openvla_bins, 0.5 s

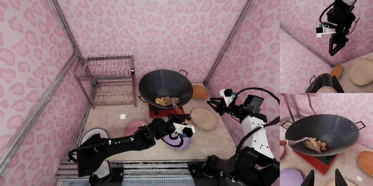R 431 49 710, -61 -35 71, 77 -49 42, 30. L 243 123 593, 90 -40 18, 37 91 20, 18. Camera 871, -3 -66 -75

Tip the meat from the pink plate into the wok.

128 128 128 128 128 128 84 130 130 180 143 115 137 0
